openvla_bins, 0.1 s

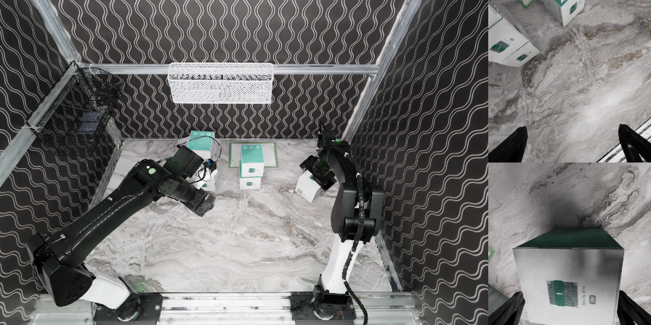R 280 67 966, -1 45 90, 63 69 -34, 91. L -139 112 759, 25 33 91, 78 50 -39, 92. Camera 895, 1 -63 -78

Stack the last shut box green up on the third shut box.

128 130 129 126 129 127 255 128 128 128 128 128 128 255
